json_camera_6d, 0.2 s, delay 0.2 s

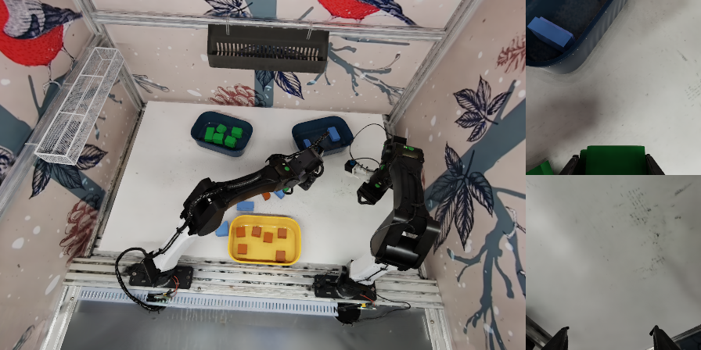R 349 69 924, -10 48 87, 67 -62 42, 57. L 158 -5 1000, 37 -5 93, 75 61 -27, 42. Camera 978, 2 -48 -88
{"right": {"position": [0.349, 0.069, 0.924], "rotation": [-0.739, -0.623, 0.256, 0.665, -0.616, 0.421], "gripper": 0.057}, "left": {"position": [0.158, -0.005, 1.000], "rotation": [0.549, -0.793, -0.265, 0.748, 0.607, -0.268], "gripper": 0.042}}

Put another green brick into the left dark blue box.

{"right": {"position": [0.249, 0.051, 0.934], "rotation": [-0.900, -0.407, 0.156, 0.432, -0.785, 0.444], "gripper": 0.056}, "left": {"position": [0.062, -0.097, 1.010], "rotation": [0.454, -0.842, -0.291, 0.819, 0.523, -0.234], "gripper": 0.000}}
